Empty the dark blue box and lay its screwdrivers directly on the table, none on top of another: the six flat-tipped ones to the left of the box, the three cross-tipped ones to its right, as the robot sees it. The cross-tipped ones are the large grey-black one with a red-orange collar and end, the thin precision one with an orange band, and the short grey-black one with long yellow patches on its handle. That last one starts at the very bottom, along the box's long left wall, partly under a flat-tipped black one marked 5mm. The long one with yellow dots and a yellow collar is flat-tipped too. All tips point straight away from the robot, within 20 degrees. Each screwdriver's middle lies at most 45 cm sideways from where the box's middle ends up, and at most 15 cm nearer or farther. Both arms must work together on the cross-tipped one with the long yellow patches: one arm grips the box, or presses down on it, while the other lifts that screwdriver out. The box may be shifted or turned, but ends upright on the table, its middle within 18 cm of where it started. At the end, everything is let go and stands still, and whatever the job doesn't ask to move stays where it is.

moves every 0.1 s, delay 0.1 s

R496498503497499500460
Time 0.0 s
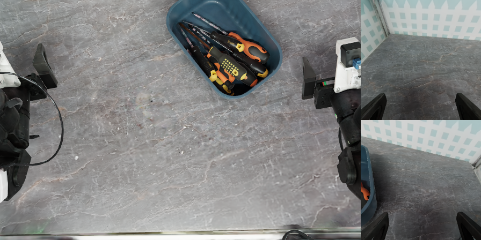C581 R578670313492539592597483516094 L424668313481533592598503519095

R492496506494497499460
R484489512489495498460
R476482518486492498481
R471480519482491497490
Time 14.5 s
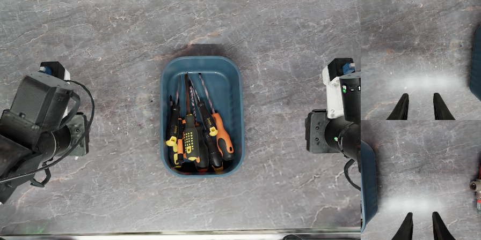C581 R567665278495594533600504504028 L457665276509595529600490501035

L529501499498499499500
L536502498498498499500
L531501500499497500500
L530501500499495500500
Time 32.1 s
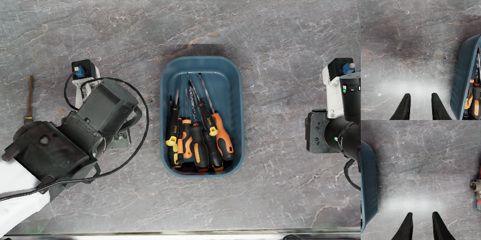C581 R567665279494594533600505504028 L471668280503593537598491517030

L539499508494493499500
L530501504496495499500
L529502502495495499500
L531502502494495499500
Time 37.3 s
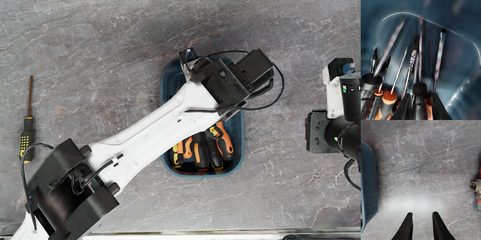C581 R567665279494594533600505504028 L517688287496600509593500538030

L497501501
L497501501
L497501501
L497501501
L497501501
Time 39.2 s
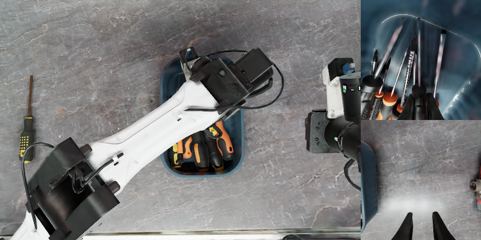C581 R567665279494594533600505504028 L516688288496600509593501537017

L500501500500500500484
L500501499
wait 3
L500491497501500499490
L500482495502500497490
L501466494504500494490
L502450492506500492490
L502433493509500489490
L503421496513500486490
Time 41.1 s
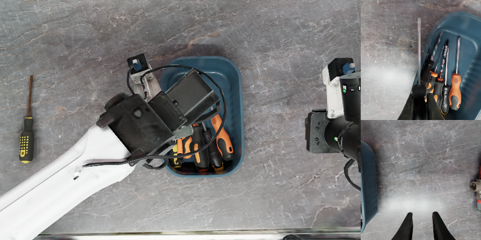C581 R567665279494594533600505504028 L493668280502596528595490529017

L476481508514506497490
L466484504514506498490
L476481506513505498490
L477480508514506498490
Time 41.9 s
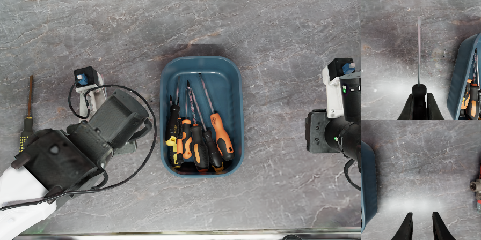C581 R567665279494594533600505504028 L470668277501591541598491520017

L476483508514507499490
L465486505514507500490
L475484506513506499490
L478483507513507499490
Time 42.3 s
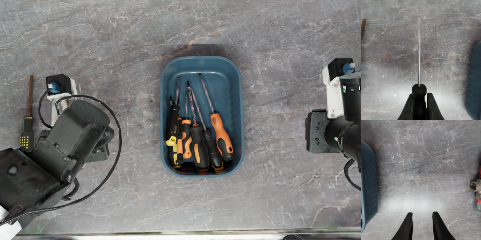C581 R567665279494594533600505504028 L458668275500588547598492516017

L476484508514508500490
L467486505514508500490
L479485505512508499490
L482486506511510499490
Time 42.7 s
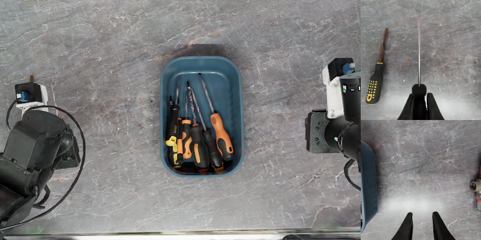C581 R567665279494594533600505504028 L445668274497584554599495513017

L481491507510511499490
L471495505510510500490
L483491506510510499490
L495501508503511499490
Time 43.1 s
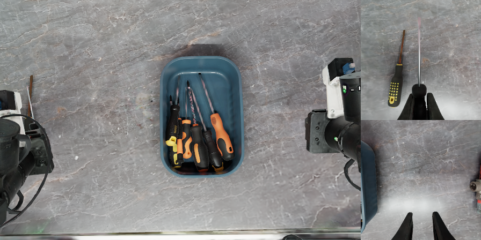C581 R567665279494594533600505504028 L435670273496583555599497512017

L502512510496511499490
L503514510494509498490
L504521509491507498490
L508518510492506498490
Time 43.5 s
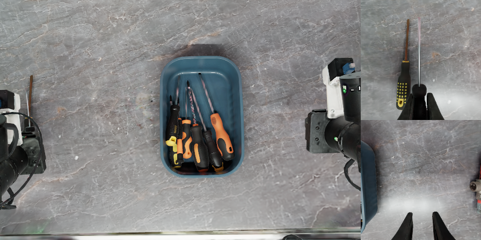C581 R567665279494594533600505504028 L432678272497589545600500506017

L509513513494505497490
L508509514496503497490
L508502518499502497490
L508497521502502496490
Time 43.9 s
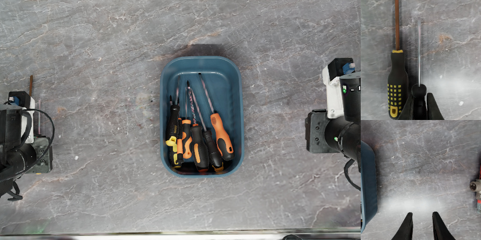C581 R567665279494594533600505504028 L432688269496596528600503503017

L508495522503502496490
L508494520503502496490
L508491519505501496490
L508491519505501496490
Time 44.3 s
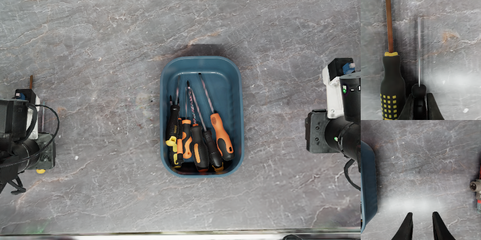C581 R567665279494594533600505504028 L432691269496598522600503503017

L508493519504501496490
L507495518503501497490
L507497516502501497490
L507497513503501496490
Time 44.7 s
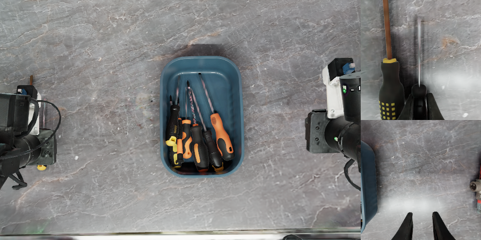C581 R567665279494594533600505504028 L432692271496598521600503503017

L507497511503501496490
L507497509503501496490
L507496509503501496490
L507496509503501496490
L507496509503501496490
L506496509503501497490
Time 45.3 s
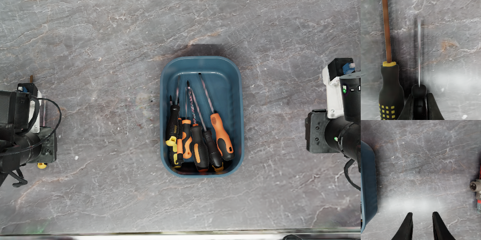C581 R567665279494594533600505504028 L432692272496598520600503503017

L506496508503501497490
L504497507503501498490
L503497506
L501497504
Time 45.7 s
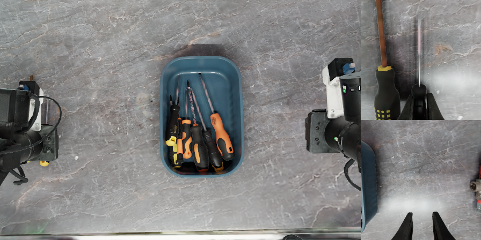C581 R567665279494594533600505504028 L434692273499598522600500502017

L499497502
L499498500
L498498500
L498498500
L499498500
L499498500
L499498500
L499498500
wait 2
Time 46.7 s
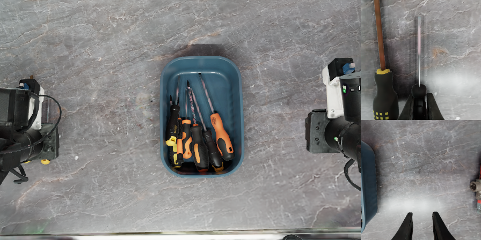C581 R567665279494594533600505504028 L434691274500597523600499502017

hold
hold
hold
L499500500500499500514
L500500500500499500512
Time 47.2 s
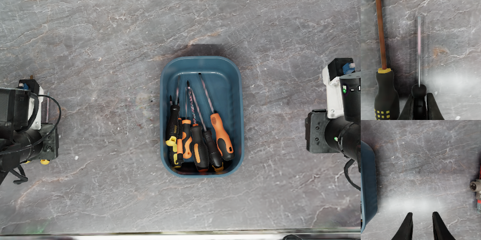C581 R567665279494594533600505504028 L434691274500597523600500502018

L500500500500500500510
hold
hold
hold
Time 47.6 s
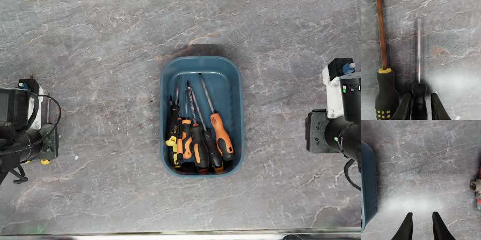C581 R567665279494594533600505504028 L434691274500597523600500502028

L500492500503500499500
L500483500506500499500
L501465501513500498500
L501453500517500498500
L509447499518500498500
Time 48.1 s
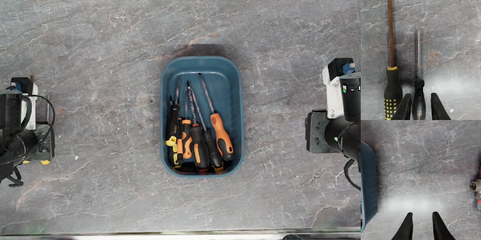C581 R567665279494594533600505504028 L434683275501594534600499502028

L518448498516500499500
L531468500507501501500
L537486502500499503500
L538501503494497504500
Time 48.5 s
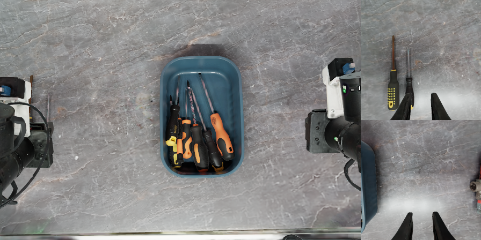C581 R567665279494594533600505504028 L442666276504586551600497496028

L523506502495494503500
L521505503495493503500
L526501504497494503500
L537501507496496504500
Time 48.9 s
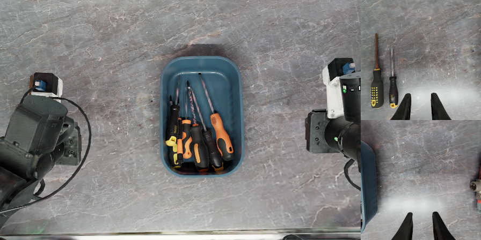C581 R567665279494594533600505504028 L452667276501589545600501496028

L528503505497497503500
L525504504496496504500
L527504503496496504500
L536504506495497505500
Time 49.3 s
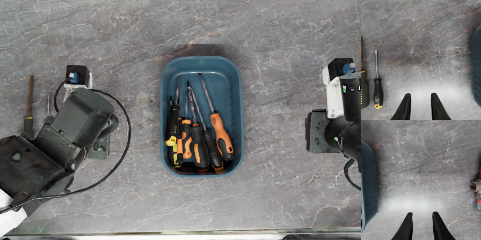C581 R567665279494594533600505504028 L465666279498591542600504495028

L527506503496497504500
L525506502495497505500
L527506501495497506500
L536506503494498506500
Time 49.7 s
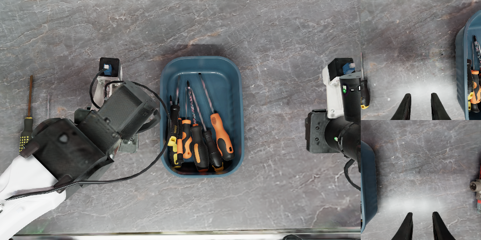C581 R567665279494594533600505504028 L476666280497592538600506494028

L526508501495498505500
L523509500495498506500
L524509499494498507500
L534508502493499507500
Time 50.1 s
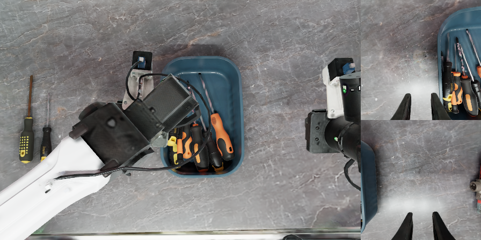C581 R567665279494594533600505504028 L487666282495594535599508493028

L526510499494499506500
L520512497494498507500
L515513495493498508500
L518514497493499508500
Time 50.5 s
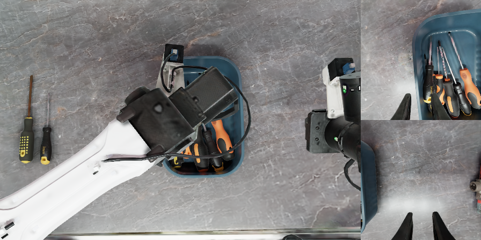C581 R567665279494594533600505504028 L498665284493594532599510492028

L517515496493499507500
L511515495493499507500
L505513494494499506500
L501516493494499506500
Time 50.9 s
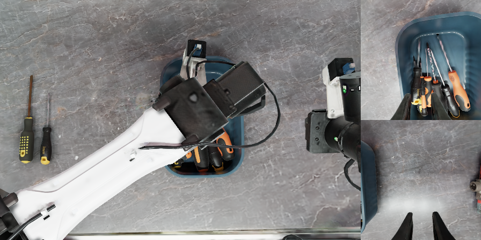C581 R567665279494594533600505504028 L506666286490595530599513492028

L499519493494499506500
L499521494494499506500
L500523494494499506500
L500522494494500506500
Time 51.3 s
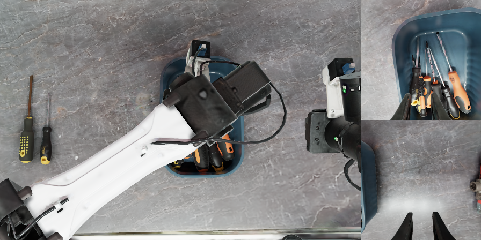C581 R567665279494594533600505504028 L506669285487595527598516492028

L501520494495500505500
L500517494495500504500
L499514494496500504500
L499513494496499503500
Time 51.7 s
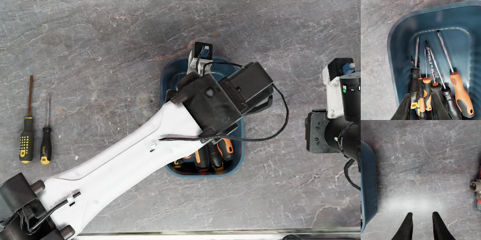C581 R567665279494594533600505504028 L507670285485595526598517491028

L499513494496499503500
L498513494496499504500
L498513494496500504500
L498512494497500503500
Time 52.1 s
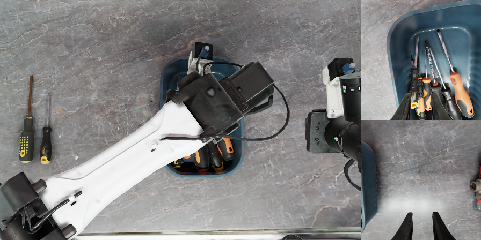C581 R567665279494594533600505504028 L507671285485596525598518491028

L498507496
L498503498
L498502498
L498502498
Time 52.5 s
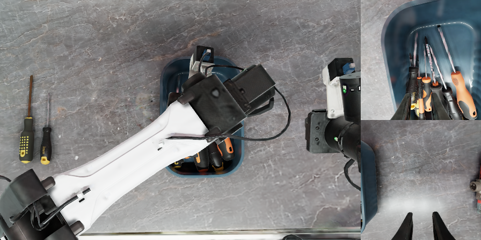C581 R567665279494594533600505504028 L507673284483596524598519491028

L498502499
L498502499
hold
hold
hold
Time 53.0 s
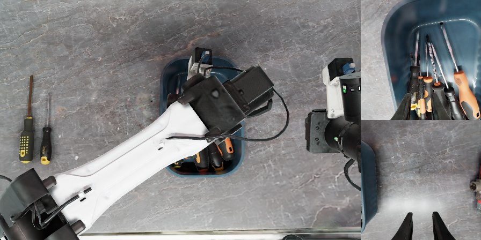C581 R567665279494594533600505504028 L506674284482596523598520491028

L501498501
L501498501
L501498501
L501498501
L501499501
L501499501
L499506502499500501500
L496514502497500503500
L494522503495500506500
L492528503494500507500
L493525503494500507500
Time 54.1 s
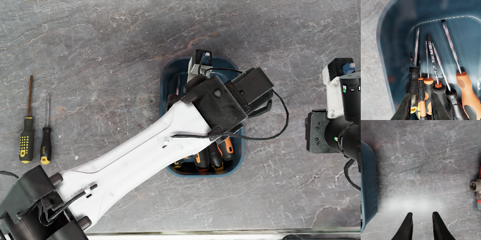C581 R567665279494594533600505504028 L506679283478596520597524490028

L493518504496500505500
L493513505497500504500
L494508504498500502500
L494509504497500503500
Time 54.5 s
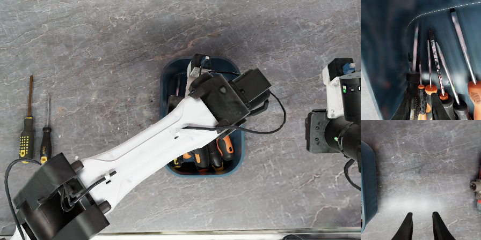C581 R567665279494594533600505504028 L504683283475595517596527489028

L494510504497500503500
L494511504497500503500
L494511504497500503500
L494514504497500503500
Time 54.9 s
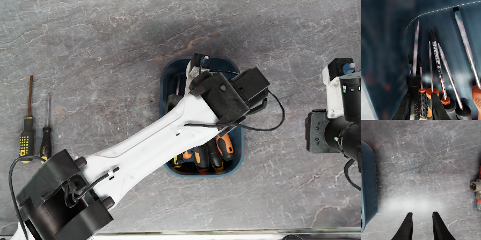C581 R567665279494594533600505504028 L504685284473595516595529489028

L493516504496500504500
L493515504497500504500
L493515504497499503500
L493515504497499503500
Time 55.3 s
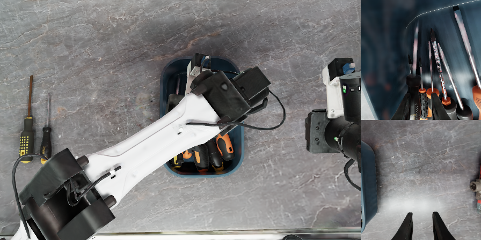C581 R567665279494594533600505504028 L504685284472595515595529488028

L493515504497499503500
L493515504497499503500
L493515504498499502500
L494515503498499502500
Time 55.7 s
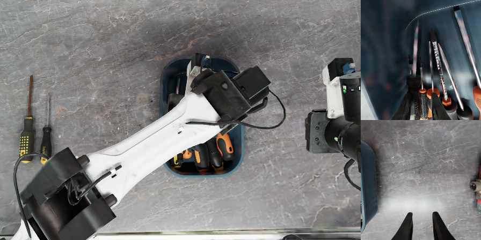C581 R567665279494594533600505504028 L504685284472595515595530488028

L494514503498499502500
L493514503498499502500
L493514502498499502500
L494513502498499502500
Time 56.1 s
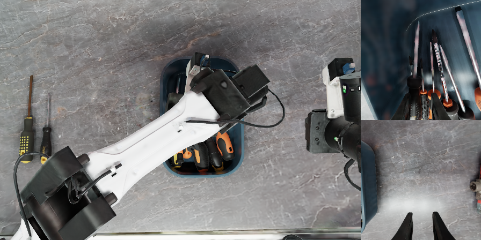C581 R567665279494594533600505504028 L503686285471595514595530488028

L500506499
L504494496
L503492496
L502492497
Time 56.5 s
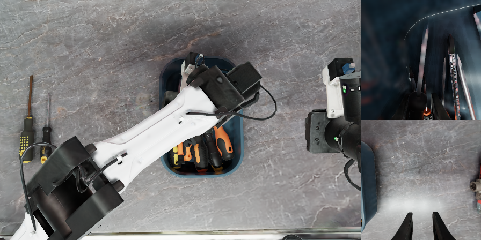C581 R567665279494594533600505504028 L501691286469594513594532489028

L502492497
L502493497
L502493497
L502493497
L502493498
L502493499
L502494500
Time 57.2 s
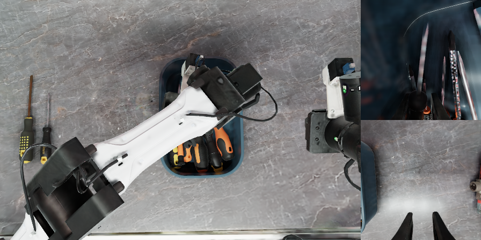C581 R567665279494594533600505504028 L501690285469594512594532488028

L501495502
L501496504
L500498504
L500499504
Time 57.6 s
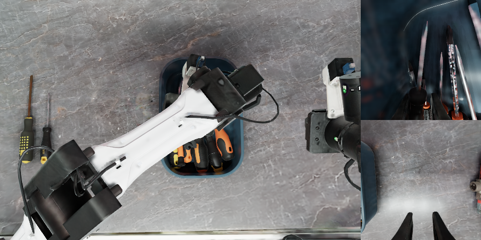C581 R567665279494594533600505504028 L501689284470595512594531488028

L500499504
L500499504
L500499504
L500499503
L500500503
L500500502
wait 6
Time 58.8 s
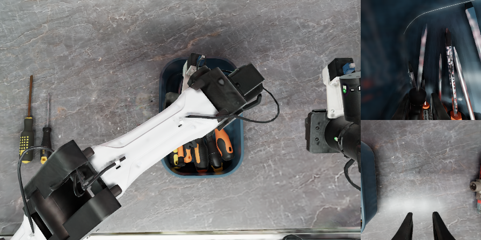C581 R567665279494594533600505504028 L502689285470595513594531488028

hold
hold
L500500500500500500472
L500500500500500500472
L501501499499500500481
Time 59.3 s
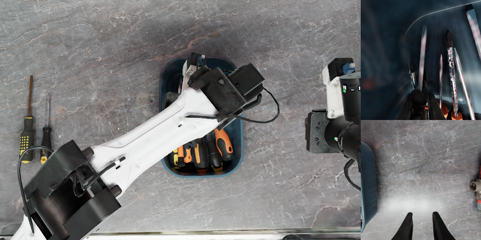C581 R567665279494594533600505504028 L502688285470594513594532488020

L500501499499500500481
L500501499499500500481
L500502499
L500502498
